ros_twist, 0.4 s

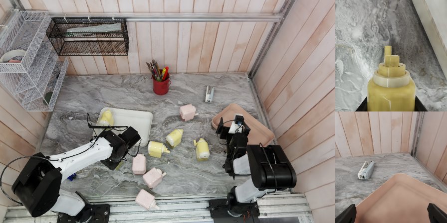R 355 -344 108, 97 -20 -14, -21 -98 -1, 94. L 211 200 57, 21 28 -94, 82 -58 1, 47. Camera -125 -12 932, 55 -3 -83, -4 -100 1

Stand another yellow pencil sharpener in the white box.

right_twist: {linear: {x: 0.000, y: 0.000, z: 0.000}, angular: {x: 0.00, y: 0.00, z: 0.00}}
right_gripper: {position: 0.094}
left_twist: {linear: {x: 0.043, y: -0.002, z: 0.176}, angular: {x: -0.01, y: 0.00, z: 0.40}}
left_gripper: {position: 0.003}
